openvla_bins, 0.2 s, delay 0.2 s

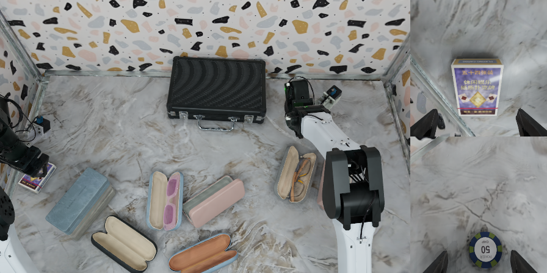R 336 -47 1066, 54 -2 84, 63 68 -38, 63. L -472 84 962, 1 52 86, 91 34 -21, 83. Camera 933, 0 -50 -87

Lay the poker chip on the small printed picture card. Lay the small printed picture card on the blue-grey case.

128 128 128 128 128 128 179 129 135 134 125 129 127 235
